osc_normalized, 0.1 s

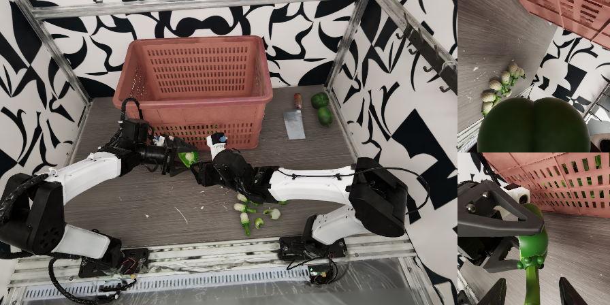R 226 24 175, 61 65 -46, 40 -75 -53, 51. L 265 55 169, 10 -91 -41, 40 -34 85, 66. Camera -186 -45 841, 57 -3 -82, -7 -100 -2

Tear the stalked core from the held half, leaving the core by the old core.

[0.007, 0.007, -0.005, 0.000, 0.000, 0.000, -0.11, 0.002, 0.001, -0.001, 0.000, 0.000, 0.000, -0.34]
